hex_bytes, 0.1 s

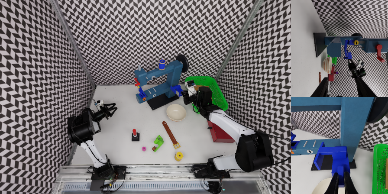R 245 644 554, -39 38 84, 91 -2 42, 12. L -230 731 503, 79 0 61, 0 -100 -1, 45. Camera 884, -1 78 63, 100 2 0

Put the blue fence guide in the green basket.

7D68B17C97FC799801FFF800800800800800800811
